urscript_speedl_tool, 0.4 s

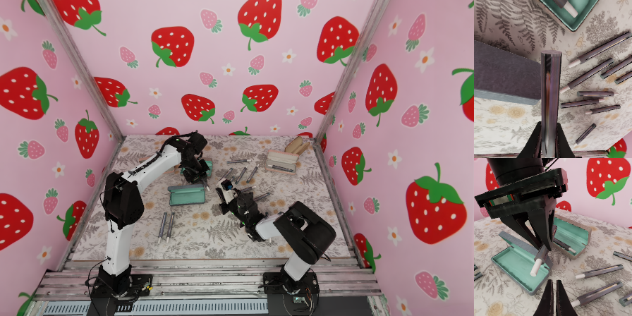R -55 764 465, -65 18 74, 75 0 66, 5. L -125 771 519, 27 96 6, 83 -27 49, 14. Camera 893, 2 76 65, 100 -3 0

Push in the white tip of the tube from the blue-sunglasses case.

speedl(in_tool([0.002, 0.001, 0.004, 0.00, 0.00, 0.00]), a=5) # right
rq_move(244) # right
speedl(in_tool([0.005, 0.019, 0.011, 0.00, -0.05, -0.25]), a=5) # left
rq_move(255) # left
